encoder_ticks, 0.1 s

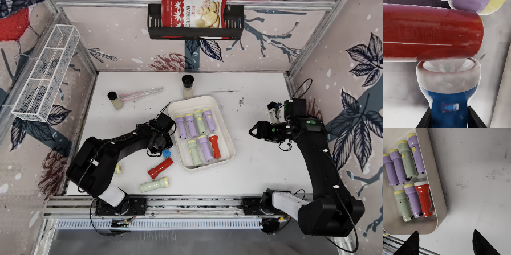R joints -3 69 61 -62 -24 6, 259 -250 185, 33 40 -86, 0 -91 -42, 60. L joints -32 94 50 -32 -2 -53, 266 146 27, 21 -8 -97, 35 -92 15, 37. Camera -90 32 911, 46 -2 -89, 0 -100 2
2014,2835,2747,1347,1774,2111,60,1685,3113,2614,1679,2027,1441,37

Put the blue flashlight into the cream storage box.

2014,2835,2747,1347,1774,2111,60,1678,3101,2638,1629,2022,1435,15
